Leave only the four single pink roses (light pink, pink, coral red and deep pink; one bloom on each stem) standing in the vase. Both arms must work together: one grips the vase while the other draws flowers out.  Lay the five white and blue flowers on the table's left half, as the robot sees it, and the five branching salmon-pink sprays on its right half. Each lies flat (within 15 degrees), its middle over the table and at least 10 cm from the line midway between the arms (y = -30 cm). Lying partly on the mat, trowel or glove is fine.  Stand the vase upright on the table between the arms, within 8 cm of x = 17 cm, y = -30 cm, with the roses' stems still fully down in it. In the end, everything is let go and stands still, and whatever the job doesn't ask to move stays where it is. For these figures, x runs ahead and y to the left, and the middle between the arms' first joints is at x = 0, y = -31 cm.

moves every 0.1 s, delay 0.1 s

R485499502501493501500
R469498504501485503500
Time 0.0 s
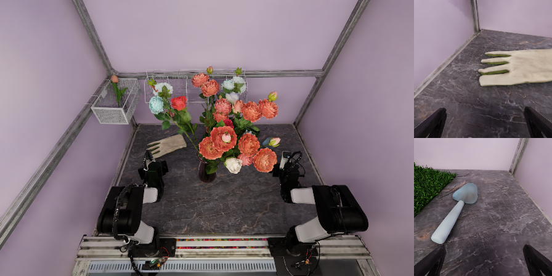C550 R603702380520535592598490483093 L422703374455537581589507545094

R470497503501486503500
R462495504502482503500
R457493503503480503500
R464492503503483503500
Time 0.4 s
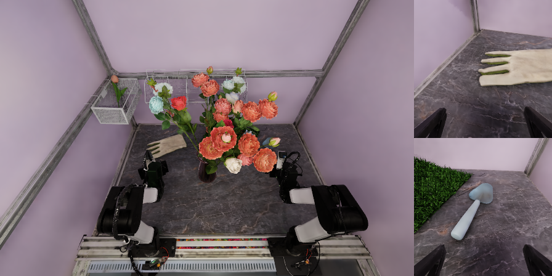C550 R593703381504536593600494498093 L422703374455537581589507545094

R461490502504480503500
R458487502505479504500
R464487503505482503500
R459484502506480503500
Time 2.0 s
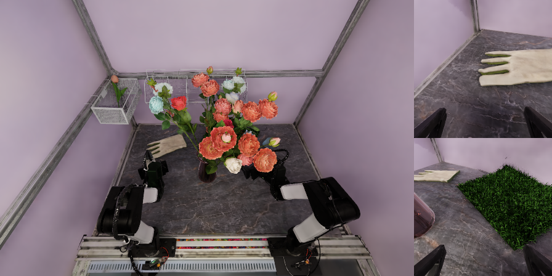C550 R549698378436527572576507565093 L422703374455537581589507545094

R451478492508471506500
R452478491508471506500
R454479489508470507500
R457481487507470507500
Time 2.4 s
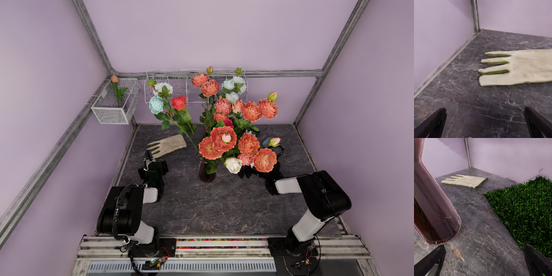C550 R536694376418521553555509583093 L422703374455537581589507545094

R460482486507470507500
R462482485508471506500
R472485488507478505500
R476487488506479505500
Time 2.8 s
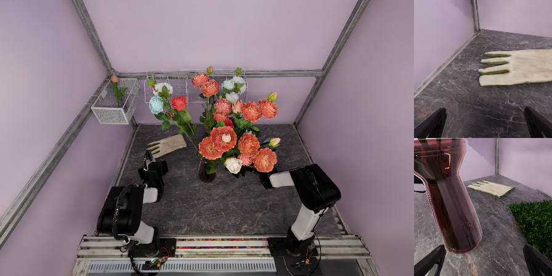C550 R526692373407515533535509593093 L422703374455537581589507545094

R479489489506480505500
R479489490506481505500
R480490490506483504500
R483491491505485503500
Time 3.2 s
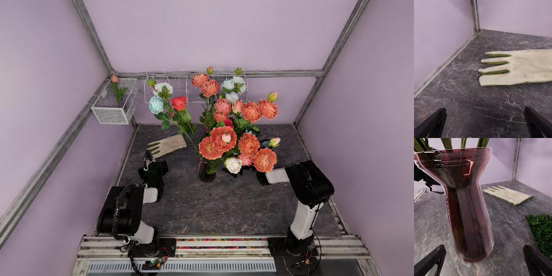C550 R520690370402510516517508598093 L422703374455537581589507545094

R485492493505487503500
R487494495504488503500
R487496494503489503500
R486496495503489503500
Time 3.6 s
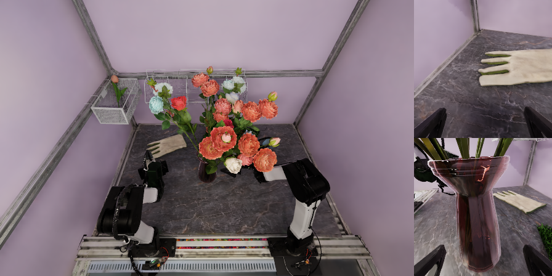C550 R517688369400508506506506600093 L422703374455537581589507545094

R489495495503491502500
R492495497503494502500
R495496498502496501500
R495497499502497501500
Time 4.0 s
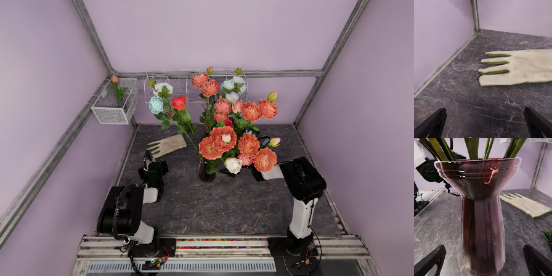C550 R515688368400506501501505600093 L422703374455537581589507545094

R495497500502497501500
R495497500502498501500
R496498500
R498499500
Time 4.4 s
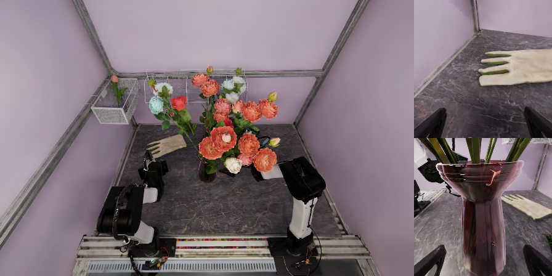C550 R514687368400506499499504600093 L422703374455537581589507545094

hold
hold
hold
hold
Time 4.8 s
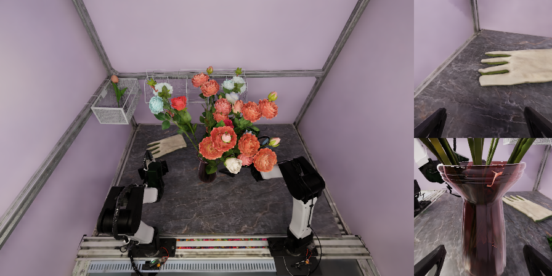C550 R514687368400505499499503600093 L422703374455537581589507545094

hold
hold
R485501499500500503500 L508494502502506496460
R471501497500500507500 L517488504505513492460
R463501497499500507500 L524480505508518488460
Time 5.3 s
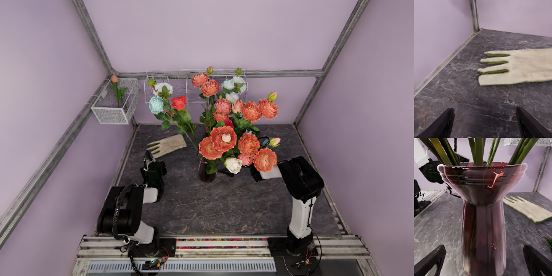C550 R512688367400504498498502600093 L423703375458538582590506543064

R464497500499502506500 L526473504511520486468
R472489505501504504500 L528472503511521485478
R476489508501505503500 L530473501510522484494
R485494505500504501500 L533473500509523484500
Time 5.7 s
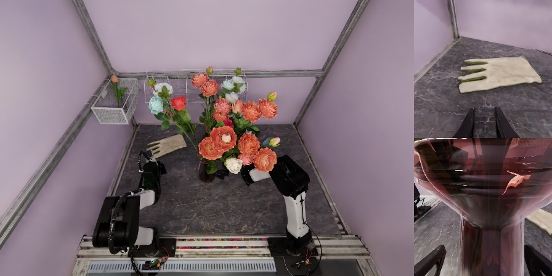C550 R499687365400499494494501600093 L431694377481533593597489524023

R493500506499504500500 L535472499508524484500
R499503506498504500460 L538470499508525484500
R499503505498503500460 L539467500508525484500
R500503502497502499460 L539460499510524484500
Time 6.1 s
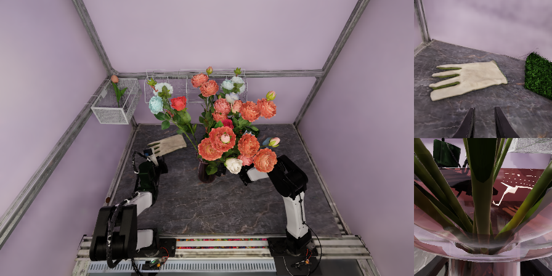C550 R497687366400498497497500600075 L441688377506527596596474501023

R500503501497501499460 L538453499511523484500
R500503501498501499460 L527458499510517488500
R500503501 L525456498510517488500
R500503501 L526454495510518488500
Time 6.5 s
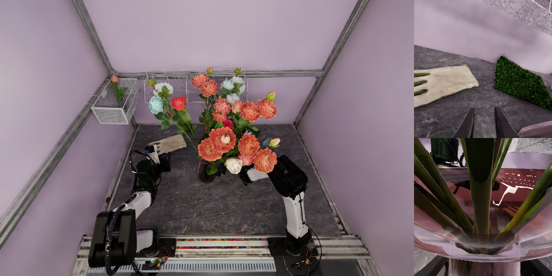C550 R497687366400498497497500600076 L451680377527519594591461482023

R500503501 L521457496510515490500
R500503501 L522451493511516490500
R500503501 L523448490511517489500
R500503500 L519452491511515490500
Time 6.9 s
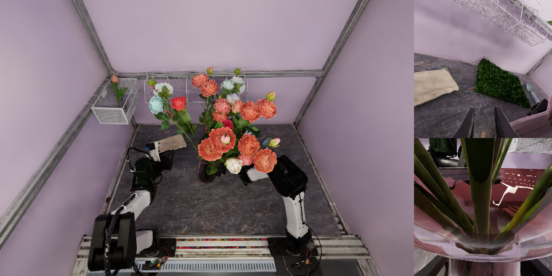C550 R497687366400498497497500600076 L458672375542512590582453468023

R500503501 L520449488511516490500
R500503500 L520451487511516491500
R500503500 L519451486511516492500
R500503500 L519453488511514493500
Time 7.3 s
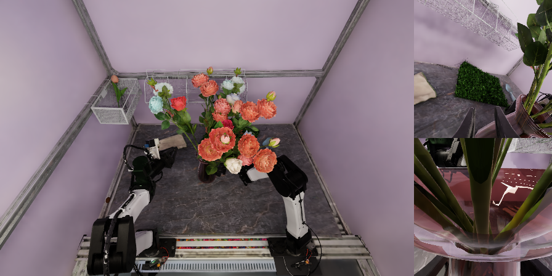C550 R497687367400498497497500600076 L464662373555503583572447455023

R500503500 L517458490509512495500
R500503500 L516463491508510496500
R501503500 L513467492508509497500
R501503500 L512471492507508497500
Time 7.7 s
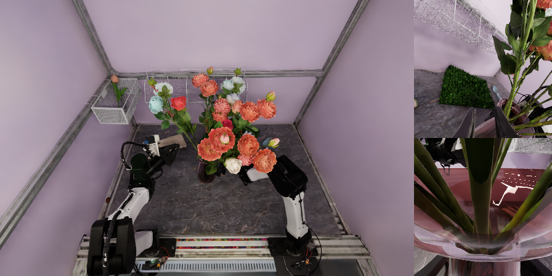C550 R497687367400498498498500600076 L468656371562497578565445447023

R501503500 L511473493507507498500
R501503500 L510473494507506498500
R501502500 L510473495507506498500
R500502500 L509474495507505498500
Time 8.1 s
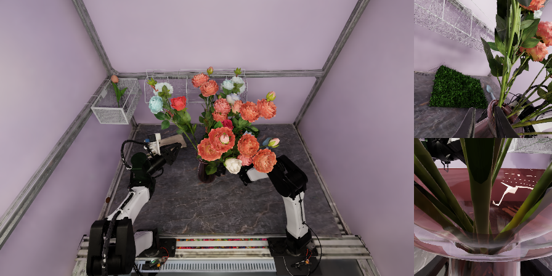C550 R497687367400498498498500600076 L470653370566495575561444443023

L507477496507504499500
L505481496506503499500
L503483497506502500500
L503483497506502500500
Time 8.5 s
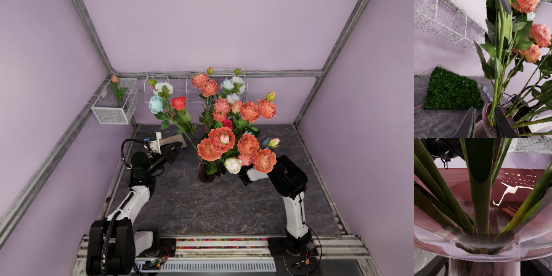C550 R497687367400498498498500600076 L471651370567494574559444442023

L503483498506502500500
L503483498506502500500
L502486498505501500500
L501492498503501500500
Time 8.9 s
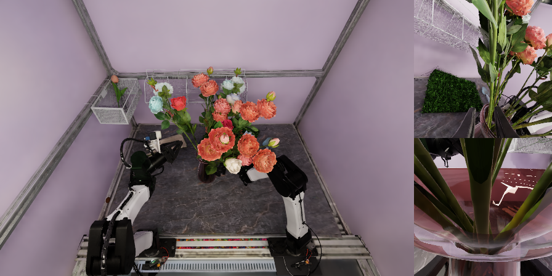C550 R497687367400498498498500600076 L472648370568491573558447439023

L500497498
L500498499
hold
hold
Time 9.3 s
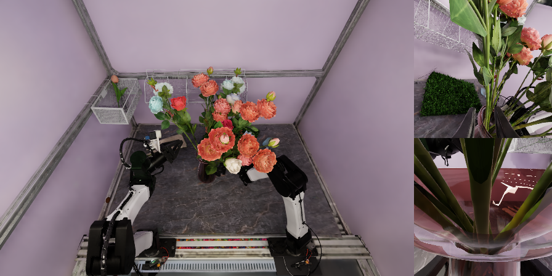C550 R497687367400498498498500600076 L472647370569490572558447438023

hold
L508495508500499500509
L516491516500499500509
L519493521499499500505
L516503526497497500500
L511512525495496500500
